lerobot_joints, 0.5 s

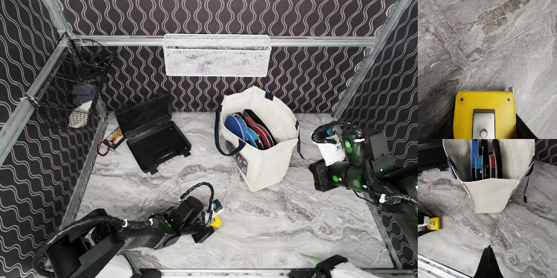R joints 22 61 89 -77 1 1, 225 -222 332, 61 22 -76, 34 -94 0, 0. L joints -50 82 21 13 8 8, 189 50 19, 33 -59 -74, -87 -50 1, 57. Camera -119 61 888, 62 -1 -78, 0 -100 1
{"right_j1.pos": 21.6, "right_j2.pos": 60.6, "right_j3.pos": 88.8, "right_j4.pos": -77.2, "right_j5.pos": 1.3, "right_j6.pos": 1.2, "right_grip.pos": 0, "left_j1.pos": -49.8, "left_j2.pos": 81.5, "left_j3.pos": 20.8, "left_j4.pos": 13.1, "left_j5.pos": 7.6, "left_j6.pos": 7.7, "left_grip.pos": 61}

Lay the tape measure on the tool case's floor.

{"right_j1.pos": 21.6, "right_j2.pos": 60.6, "right_j3.pos": 88.8, "right_j4.pos": -77.2, "right_j5.pos": 1.3, "right_j6.pos": 1.2, "right_grip.pos": 1, "left_j1.pos": -50.0, "left_j2.pos": 76.8, "left_j3.pos": 24.8, "left_j4.pos": 1.9, "left_j5.pos": 6.4, "left_j6.pos": 6.9, "left_grip.pos": 43}
